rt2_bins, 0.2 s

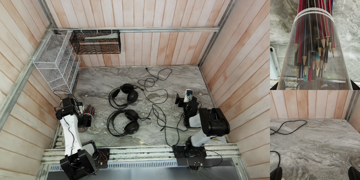R 366 -327 98, 97 -10 -21, -9 -100 3, 94. L 151 362 133, 15 2 -99, 8 -100 -1, 87. Camera -192 46 986, 57 -1 -82, -3 -100 0

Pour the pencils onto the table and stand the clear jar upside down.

0 128 128 128 128 128 128 0 122 130 131 127 139 128 47
